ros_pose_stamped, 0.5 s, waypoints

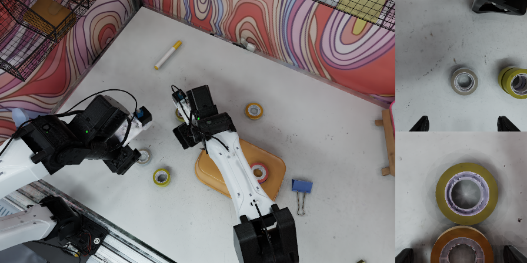R 394 151 14, 20 40 -89, 90 -44 0, 81. L 233 240 119, 32 -9 -94, -33 -94 -3, 60. Camera 142 -12 742, 32 18 -93, 47 -88 -1
right_pose: {position: {x: 0.3937, y: 0.1509, z: 0.0143}, orientation: {x: -0.824, y: -0.517, z: -0.196, w: 0.123}}
right_gripper: {position: 0.0811}
left_pose: {position: {x: 0.2328, y: 0.2398, z: 0.1193}, orientation: {x: 0.971, y: -0.168, z: 0.169, w: 0.015}}
left_gripper: {position: 0.0598}

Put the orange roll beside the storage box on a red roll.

right_pose: {position: {x: 0.3922, y: 0.1487, z: 0.0016}, orientation: {x: -0.826, y: -0.517, z: -0.191, w: 0.119}}
right_gripper: {position: 0.0254}
left_pose: {position: {x: 0.2330, y: 0.2391, z: 0.1197}, orientation: {x: 0.971, y: -0.167, z: 0.169, w: 0.018}}
left_gripper: {position: 0.0608}
